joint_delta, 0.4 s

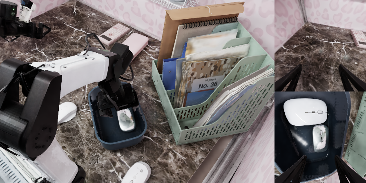R joints 16 84 56 -51 6 -37, 279 -247 81, 21 -6 -98, 77 -60 20, 68. L joints 5 89 26 34 -6 -8, 389 354 76, 86 17 -48, 23 -97 7, 89. Camera -39 -567 691, 51 41 -75, 64 -77 1

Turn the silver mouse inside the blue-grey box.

R486485497510483461499
